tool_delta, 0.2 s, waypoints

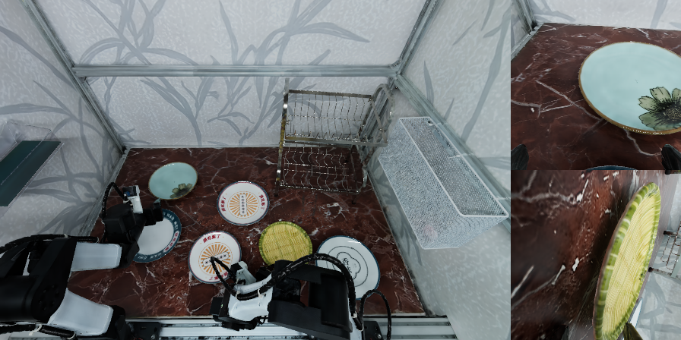R 59 770 216, 43 54 72, 24 -84 49, 41. L -394 714 432, -14 40 90, 99 0 15, 94. Camera 799, 0 77 64, 100 0 0

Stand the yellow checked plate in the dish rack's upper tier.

R505502513501502502499 L500500500
